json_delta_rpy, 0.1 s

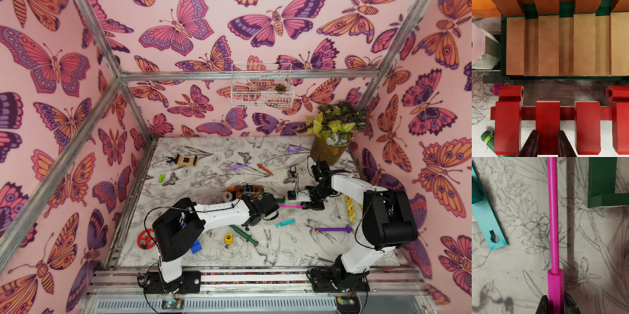R 282 -233 37, 1 26 -97, 100 -2 0, 11. L 241 29 55, 45 7 -89, -3 -100 -10, 20. Camera -120 61 885, 63 1 -78, -1 -100 -2

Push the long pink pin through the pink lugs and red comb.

{"right": {"grip": 0.00}, "left": {"position": {"x": -0.2, "y": 0.2, "z": -0.8}, "rotation": {"roll": -0.7, "pitch": 0.0, "yaw": -0.1}, "grip": 0.00}}
